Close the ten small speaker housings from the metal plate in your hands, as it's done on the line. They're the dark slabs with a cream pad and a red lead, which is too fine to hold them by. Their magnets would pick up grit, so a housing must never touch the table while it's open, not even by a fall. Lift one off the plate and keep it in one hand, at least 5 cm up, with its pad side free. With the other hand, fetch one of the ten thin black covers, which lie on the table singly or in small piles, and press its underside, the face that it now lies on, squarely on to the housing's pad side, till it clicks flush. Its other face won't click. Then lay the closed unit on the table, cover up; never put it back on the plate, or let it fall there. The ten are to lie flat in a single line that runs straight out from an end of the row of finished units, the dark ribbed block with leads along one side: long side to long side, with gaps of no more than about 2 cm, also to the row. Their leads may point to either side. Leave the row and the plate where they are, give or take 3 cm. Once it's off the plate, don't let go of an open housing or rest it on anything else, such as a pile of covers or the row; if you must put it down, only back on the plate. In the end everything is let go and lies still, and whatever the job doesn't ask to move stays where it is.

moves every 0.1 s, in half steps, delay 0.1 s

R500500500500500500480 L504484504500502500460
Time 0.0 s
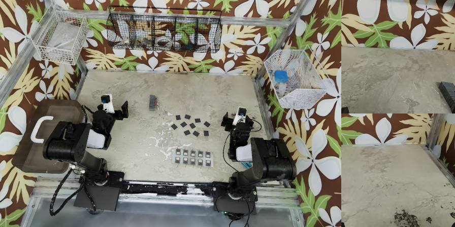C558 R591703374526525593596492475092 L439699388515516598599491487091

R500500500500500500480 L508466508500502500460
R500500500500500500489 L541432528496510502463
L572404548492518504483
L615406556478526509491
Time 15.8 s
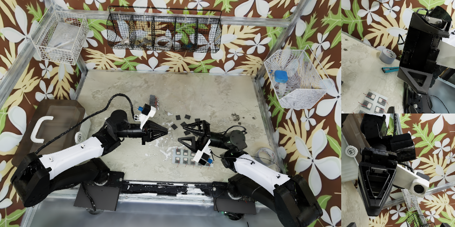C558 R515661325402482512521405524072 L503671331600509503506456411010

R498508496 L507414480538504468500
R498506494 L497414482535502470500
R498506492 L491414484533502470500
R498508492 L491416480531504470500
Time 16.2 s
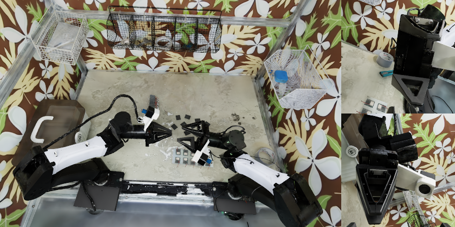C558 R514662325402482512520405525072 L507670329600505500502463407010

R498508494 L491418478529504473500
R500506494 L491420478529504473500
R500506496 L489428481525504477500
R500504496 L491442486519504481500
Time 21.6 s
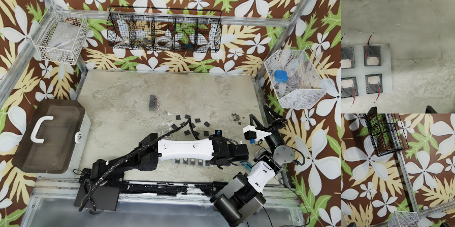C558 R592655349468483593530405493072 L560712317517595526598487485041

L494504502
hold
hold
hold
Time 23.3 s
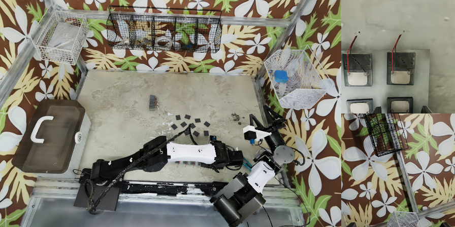C558 R592654349468483593529405492072 L554728318502596526599502487034

L504494500
L504492500
L504494500
L502494498
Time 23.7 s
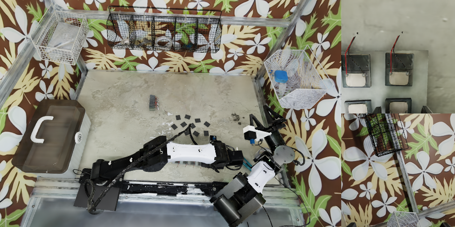C558 R592654349468483593529405492072 L554729318502596526599501487034

L502494498
L502494498
L502494498
L502494498
L502494498
L502494498
L500500498500500500500
L500504498500500502500
L498508498
L498510498498500504500
L498514498
L498516498
L496522498
L496524498
L496524498
L494524498
L494524498
L494524498
L494524498
L494522498
L494522500
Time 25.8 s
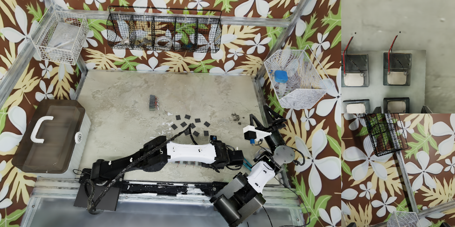C558 R592654349468483593529405492072 L555729318503596526599501487034

L496516500
L498508500
L498506500
L498506500
L498506500
L498506500
L498506500
L498506500
L498506500
L498506500
L498506500
L498504500
L498508500
L498510500
L498510500
L498510500
L498510500
L498510500
L498510500
L498508500
L498508500
L498508500
L498508500
L498508500
L498508500
L498508500
L498508500
L498508500500500502491
L498508500500500502491
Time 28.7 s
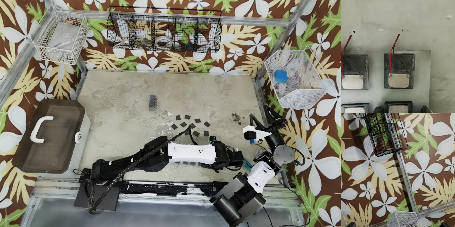C558 R592654349468483593529405492072 L555730318502597526599502487032

L496508500500500502495
L494510500
L494508500
L494508500
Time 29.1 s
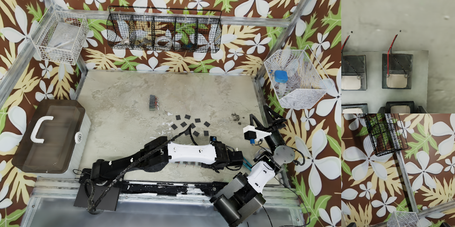C558 R592654349468483593529405492072 L555730318502597526599501487025

L494508500500500502494
L494508500500500502494
L496508500
L496508500
L496508500
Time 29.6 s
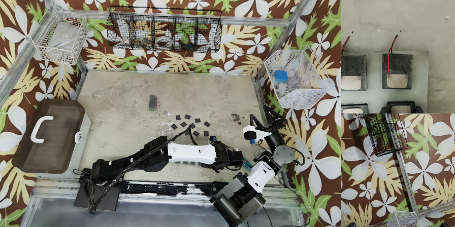C558 R592654349468483593529405492072 L555730318502597526599501487022

L496508500
L496508500500500502487
L496508500500500502487
L496508500500500502488
L496508500
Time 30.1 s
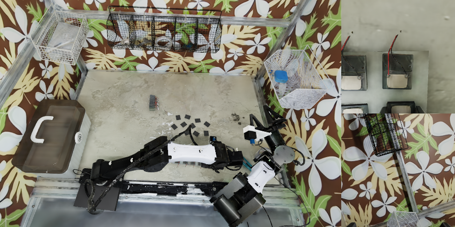C558 R592654349468483593529405492072 L555730318502597526599501487022

L496508500
L496508500
L496508500
L496508500
L496508500
L496508500
L496508500
L496508500
L496508500
L496508500
L496508500
L496508500
L496508500
L496508500
L500494500500500500490
L502480500500500496490
L510436505499500488490
L518392509497500480490
L522340531490502466490
L529290551486506451490
L524250571483512433490
L514232577484518423490
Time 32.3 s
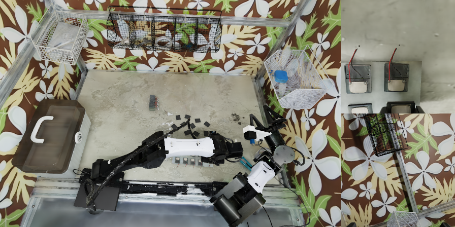C558 R592654349468483593529405492072 L555721323509598520599493489022

R484502505500492502500 L500240572490526414490
R468502510502486502500 L495256564498532410490
R421504518502466502500 L479270551509538405490
R383508524502452502500 L470268546519542399490
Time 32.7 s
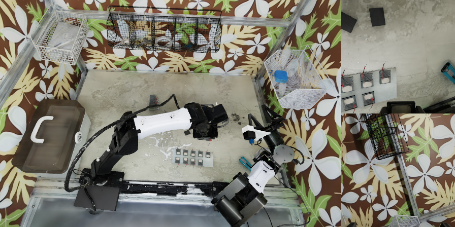C558 R589655350463482591530405494072 L550694338539592510592462487022

R351512515502440502500 L448264533535546394490
R342516508502438502500 L435256523548550387490
R339520490500440502500 L418270500567552389490
R341522476500440500500 L407284483579552392490
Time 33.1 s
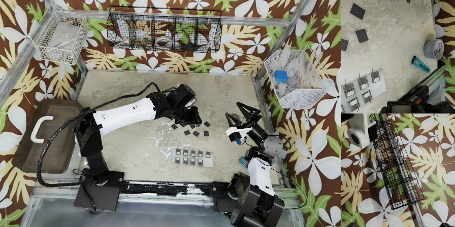C558 R566655351437481575532405503072 L537679346566574507574437476022

R346522454502444500500 L400312457593550399490
R349522441502444498500 L395330441601548403490
R358522423502446498500 L396360421612546410490
R370526414502448496500 L397380409618542416490
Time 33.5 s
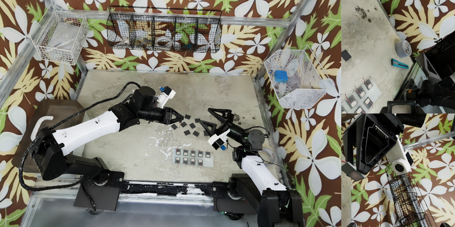C558 R535658342411480541528405516072 L515668343592538509536426443022

R396524419502456496500 L415402400618538426490
R414524426502464496500 L429416399617532432490
R445516445502476498500 L474418419595524445490
R462514460502484498500 L509418439576518454490
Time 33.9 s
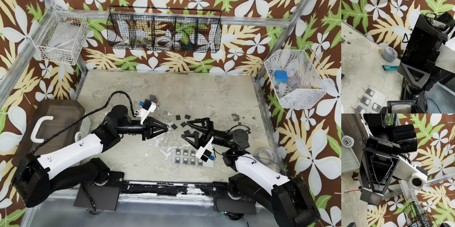C558 R518661328403482516521405524072 L502670333599511505510449414022

R483510481502494500500 L526410461556510463490
R492510490 L525416475542504468490
R498508494 L509420488535498472490
R498506494 L500422492529498475490
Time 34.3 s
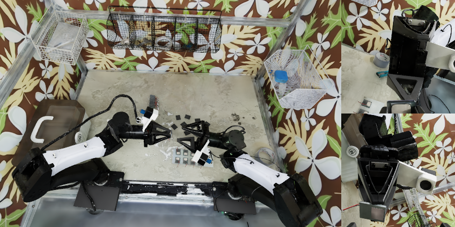C558 R514662325402483512520405525072 L507669328600504498499463407022

R498506492 L494422490527498475490
R498506490 L493424488525500477490
R500506492 L491426486523500477490
R500504494 L491428486523500479490
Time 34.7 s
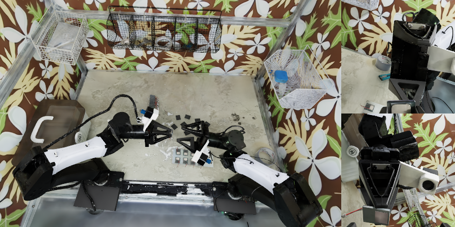C558 R514663325402483512520405525072 L507668328600502499500466406022

R500502496 L493432488521500479490
L496448492515500485490
L498466498510500492490
L500484500
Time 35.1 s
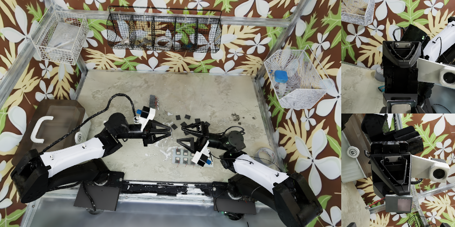C558 R514663324402482512520405524072 L507661327600494499497474403022

L500494500
hold
hold
hold
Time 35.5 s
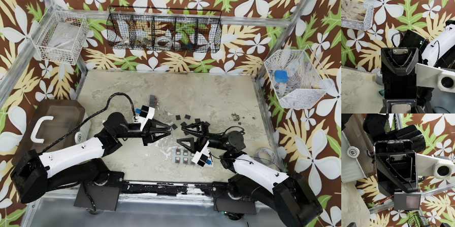C558 R514663324402482512520405524072 L507659327600493499497476403022

L500504500
L500506500
L510506498
L518508495
L524510495
L528512499
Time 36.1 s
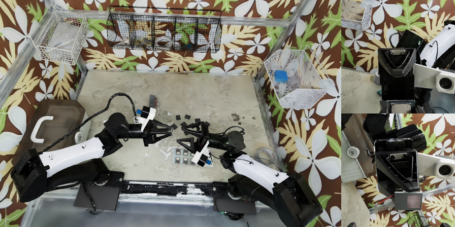C558 R514663324402482512520405524072 L508659326600493498496476403022

L524510501
L522504503
L518500503
L518500503
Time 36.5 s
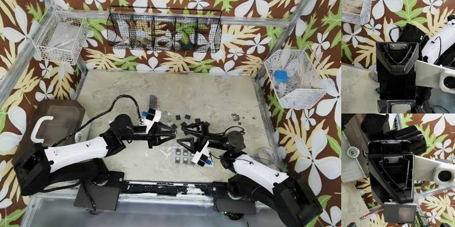C558 R514663324402482512520405524072 L512662325600495498497474403022

L516498503
L514498503
L512498501
L510498502
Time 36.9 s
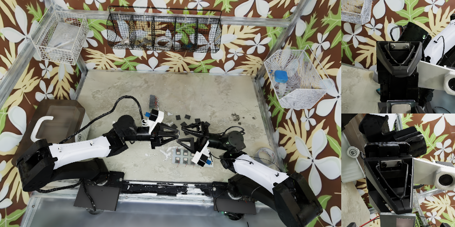C558 R514663324402482512520405524072 L514663325600495498497475403022

L508498502
L508498502
L506496502
L504496502
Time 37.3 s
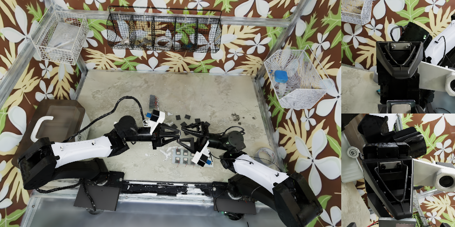C558 R514663324402482511520405524072 L515663325600495499497475403022

L502496502
hold
hold
hold
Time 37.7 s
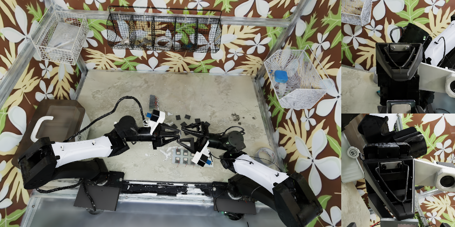C558 R514663324402482511520405524072 L515663325600494499497475403022

hold
hold
hold
hold
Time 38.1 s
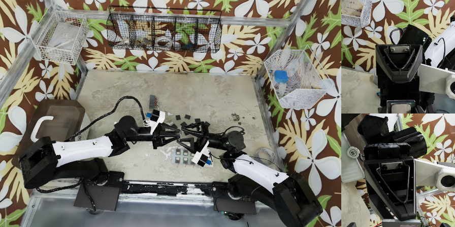C558 R514663324402482511520405524072 L515662325600493499497476403022

hold
hold
R500500500500500500460
R500500500500500500460
R500500500500500500464
